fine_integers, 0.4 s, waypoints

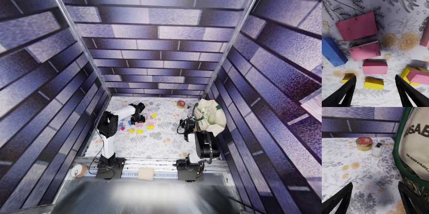R 369 -327 79, 89 -17 -43, -16 -98 7, 94. L 341 143 45, -1 1 -100, 23 -97 -1, 84. Camera -126 -69 894, 63 0 -78, 2 -100 2
36930,-32748,7917,25371,-1482,15897,9360,34075,14313,4517,-31106,-3669,143,8384

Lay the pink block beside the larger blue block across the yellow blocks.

36942,-32750,7932,25366,-1489,15904,9360,34036,14462,1586,-31109,-3641,161,8430
